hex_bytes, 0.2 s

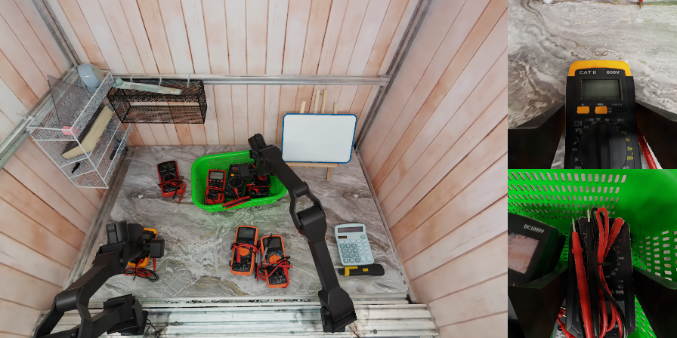R 28 840 652, -8 91 41, 98 1 18, 60. L -404 890 366, -3 81 58, 100 5 -2, 71. Camera 907, 0 78 63, 100 0 0

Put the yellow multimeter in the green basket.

7D58008237F97ED7FD1FE8008008008027FB7FAA56
